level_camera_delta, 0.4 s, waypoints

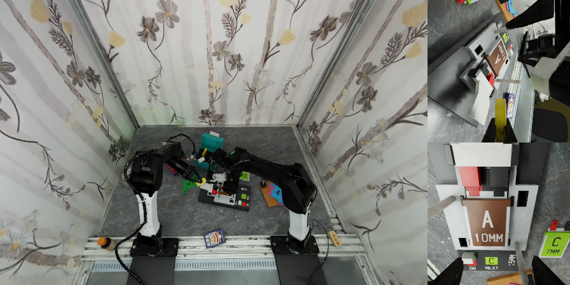R 87 809 379, 2 100 -2, 19 2 98, 76. L -71 795 400, 78 46 -42, 28 -86 -42, 10. Camera 908, 0 78 63, 100 0 0

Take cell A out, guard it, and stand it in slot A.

R482498496503501503501 L500501499500500501492
